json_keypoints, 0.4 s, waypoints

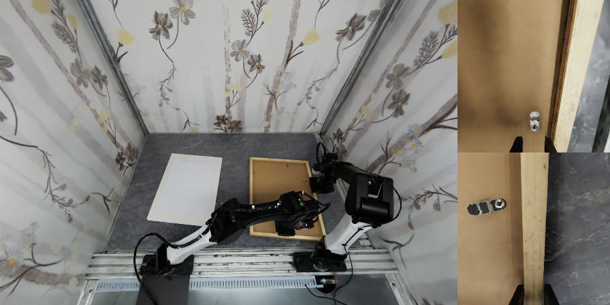R 311 -382 28, 9 -1 -100, -10 -99 0, 13. L 124 -165 39, -1 1 -100, -100 5 1, 16. Camera -137 74 880, 64 -2 -77, -2 -100 1
{"right": {"points": [299.4, -381.7, 147.3, 312.3, -366.0, 27.9, 308.9, -398.8, 27.8]}, "left": {"points": [124.7, -166.0, 159.4, 106.0, -163.6, 39.5, 142.1, -165.5, 39.3]}}

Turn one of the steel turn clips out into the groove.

{"right": {"points": [299.4, -381.6, 147.3, 311.6, -372.3, 27.9, 309.6, -392.2, 27.8]}, "left": {"points": [124.5, -164.3, 138.6, 106.2, -163.4, 18.7, 141.5, -164.7, 18.5]}}
